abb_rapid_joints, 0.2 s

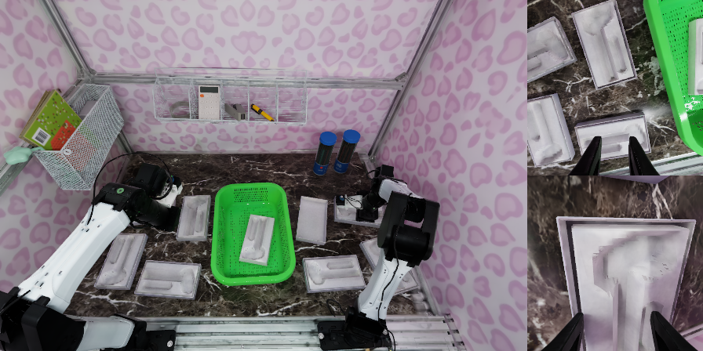R joints -22 114 77 -41 -10 -99, 395 -429 40, 25 7 -97, 95 -20 23, 59. L joints -17 79 76 -68 0 0, 284 214 207, 31 -10 -95, -30 -95 0, 26. Camera -109 -32 876, 64 -4 -77, -5 -100 1
T_ROB_R: MoveAbsJ [-22.1,114.3,77.4,-40.6,-9.8,-99.3], vmax, fine, tool0;
T_ROB_R: g_MoveTo 59.1;
T_ROB_L: MoveAbsJ [-17.5,79.0,75.9,-67.6,-0.2,0.2], vmax, fine, tool0;
T_ROB_L: g_MoveTo 25.7;

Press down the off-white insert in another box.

T_ROB_R: MoveAbsJ [-22.0,113.4,77.7,-40.7,-9.5,-98.8], vmax, fine, tool0;
T_ROB_R: g_MoveTo 59.7;
T_ROB_L: g_MoveTo 26.7;
